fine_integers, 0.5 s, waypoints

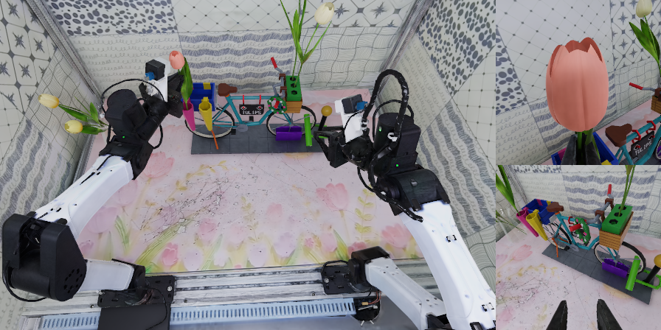R 284 -193 318, 77 51 -38, 48 -86 -16, 22. L 441 148 366, 89 -46 6, -44 -88 -16, 2. Camera -117 2 858, 51 -2 -86, -5 -100 -1
28352,-19258,31819,-22706,-4618,-14391,2190,44110,14798,36580,19051,-6265,21122,190

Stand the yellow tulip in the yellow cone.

28295,-19224,31726,-22744,-4651,-14353,2178,44163,14811,36101,19248,-6311,21121,2164
